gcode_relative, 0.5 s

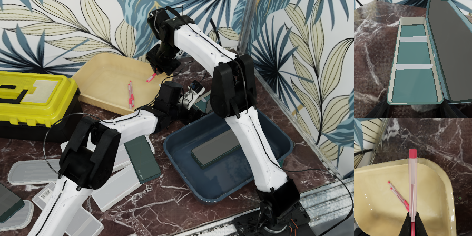R 556 -139 114, 39 18 -90, -72 -56 -42, 6. L 427 -247 13, 33 -79 -52, -92 -39 1, 67. Camera -134 10 704, 61 -20 -77, -30 -95 1

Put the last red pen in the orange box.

T1 G91 G1 X-4.2 Y54.1 Z-16.1 A2.0 B-0.2 C2.3 S1.3
T2 G91 G1 X0.0 Y0.0 Z0.0 A0.0 B0.0 C0.0 S63.5
